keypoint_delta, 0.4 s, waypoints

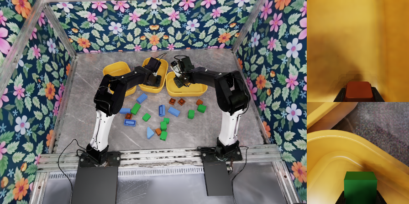R 149 853 613, -18 86 48, 84 -12 53, 31. L 2 861 605, 23 88 41, 96 -13 -26, 30. Camera 896, -1 88 48, 100 1 0

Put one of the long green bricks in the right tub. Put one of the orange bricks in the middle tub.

R500500500526496517474504483 L503501504470500517528492501
